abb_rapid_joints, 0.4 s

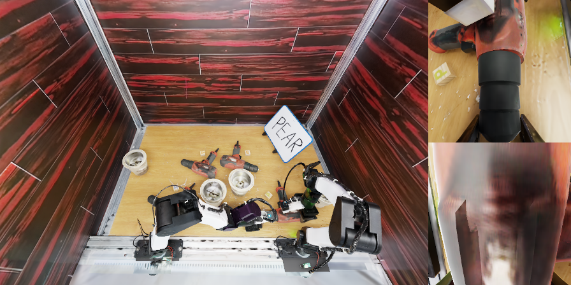R joints -14 78 38 -62 -2 -108, 137 -329 30, -22 8 -97, 97 10 -21, 68. L joints -76 109 51 19 -4 16, 122 -147 32, 25 -71 -66, -96 -10 -25, 39. Camera -134 62 897, 63 0 -78, 0 -100 -1
T_ROB_R: MoveAbsJ [-13.6,78.4,38.2,-62.0,-1.6,-107.9], vmax, fine, tool0;
T_ROB_R: g_MoveTo 68.3;
T_ROB_L: MoveAbsJ [-76.4,109.3,50.5,18.5,-4.5,16.4], vmax, fine, tool0;
T_ROB_L: g_MoveTo 38.7;

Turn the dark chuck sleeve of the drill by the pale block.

T_ROB_R: MoveAbsJ [-13.5,78.4,38.2,-62.0,-1.7,-107.8], vmax, fine, tool0;
T_ROB_R: g_MoveTo 33.6;
T_ROB_L: MoveAbsJ [-76.5,109.3,50.3,18.9,-4.8,16.7], vmax, fine, tool0;
T_ROB_L: g_MoveTo 29.5;
